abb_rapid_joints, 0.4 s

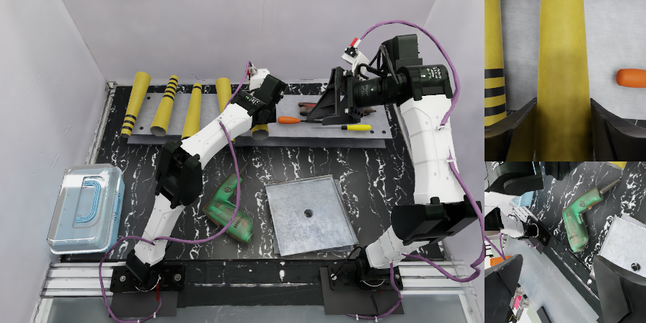R joints 4 93 115 -79 -51 8, 296 -146 362, 29 79 -54, 36 -62 -70, 73. L joints -41 133 126 -44 -30 -33, 476 -12 146, 75 3 -67, 6 -100 3, 48. Camera -174 33 940, 51 1 -86, 0 -100 -1
T_ROB_R: MoveAbsJ [4.0,92.9,114.7,-79.1,-50.6,7.8], vmax, fine, tool0;
T_ROB_R: g_MoveTo 72.7;
T_ROB_L: MoveAbsJ [-40.9,132.9,125.8,-44.1,-30.4,-32.5], vmax, fine, tool0;
T_ROB_L: g_MoveTo 48.4;

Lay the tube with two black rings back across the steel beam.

T_ROB_R: g_MoveTo 73.0;
T_ROB_L: MoveAbsJ [-40.2,135.7,124.0,-41.3,-30.9,-32.5], vmax, fine, tool0;
T_ROB_L: g_MoveTo 4.0;
